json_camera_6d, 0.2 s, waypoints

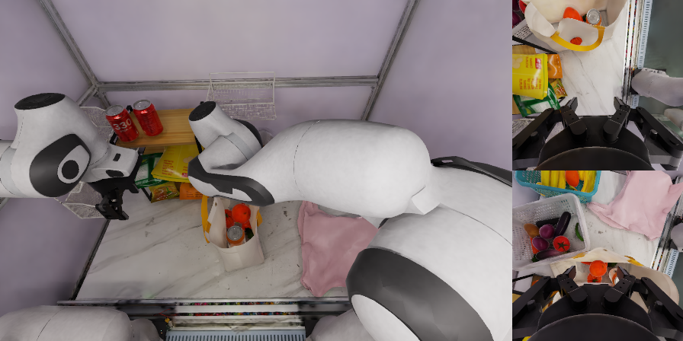R -38 47 768, 25 55 80, 28 75 -60, 85. L -351 91 635, 2 63 77, 0 77 -63, 76. Camera 881, -2 -63 -77
{"right": {"position": [-0.038, 0.047, 0.768], "rotation": [0.928, -0.371, -0.035, 0.277, 0.749, -0.602], "gripper": 0.085}, "left": {"position": [-0.351, 0.091, 0.635], "rotation": [1.000, -0.016, -0.018, 0.001, 0.773, -0.634], "gripper": 0.076}}

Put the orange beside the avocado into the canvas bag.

{"right": {"position": [-0.013, 0.013, 0.754], "rotation": [0.901, -0.432, 0.048, 0.363, 0.686, -0.631], "gripper": 0.085}, "left": {"position": [-0.351, 0.091, 0.635], "rotation": [1.000, -0.016, -0.017, 0.001, 0.773, -0.634], "gripper": 0.077}}
